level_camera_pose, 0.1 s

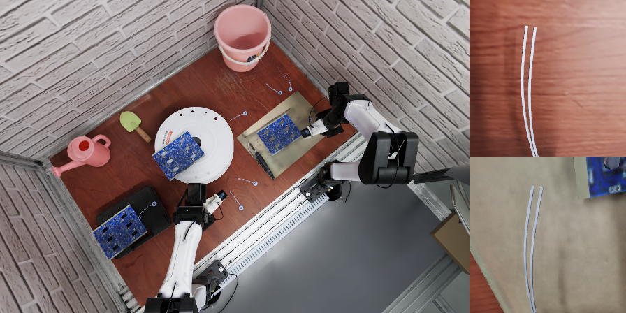R 361 879 309, 0 100 -1, -38 1 92, 16. L -119 884 -26, -1 100 0, 66 0 -75, 16. Camera 918, 0 98 22, 100 0 0
R590720327500600499462501592016 L470721244499600500566500425016

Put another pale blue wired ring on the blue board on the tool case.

R590720327501600499461501592011 L470721244499600500567500426011
